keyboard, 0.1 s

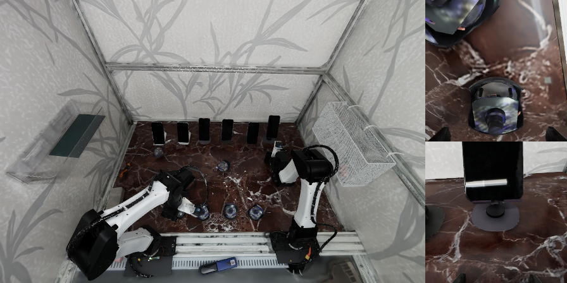R 376 828 605, 13 30 94, 99 0 -14, 52. L -134 788 253, -1 100 0, -35 0 -94, 84. Camera 854, 2 78 63, 100 -3 0

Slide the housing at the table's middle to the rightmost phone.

R> x2
